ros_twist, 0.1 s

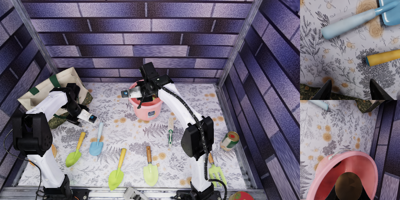R 422 -13 237, 40 49 -78, 81 20 55, 22. L 360 297 85, 4 -9 -100, -93 37 -7, 60. Camera -142 -85 881, 64 1 -77, 1 -100 0

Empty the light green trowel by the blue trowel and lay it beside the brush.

right_twist: {linear: {x: 0.048, y: -0.020, z: 0.008}, angular: {x: 0.53, y: 0.22, z: -0.37}}
right_gripper: {position: 0.000}
left_twist: {linear: {x: 0.000, y: 0.000, z: 0.000}, angular: {x: 0.00, y: 0.00, z: 0.00}}
left_gripper: {position: 0.060}
